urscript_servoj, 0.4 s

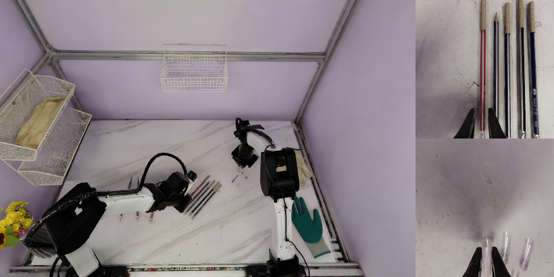R joints 8 131 103 -60 0 50, 441 -233 24, 3 1 -100, -66 -75 -3, 11. L joints -48 101 52 -10 -4 -6, 280 17 31, 38 -33 -86, -64 -77 0, 12. Camera -117 -57 906, 63 -2 -78, -1 -100 1
servoj([0.1338, 2.2890, 1.8036, -1.0486, -0.0026, 0.8667]) # right
rq_move(224) # right
servoj([-0.8338, 1.7701, 0.9151, -0.1792, -0.0710, -0.1117]) # left
rq_move(223) # left

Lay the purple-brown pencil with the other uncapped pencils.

servoj([0.1419, 2.2278, 1.7810, -1.0705, -0.0105, 0.8543]) # right
rq_move(165) # right
servoj([-0.8321, 1.5613, 0.8231, -0.2266, -0.1561, -0.2738]) # left
rq_move(197) # left
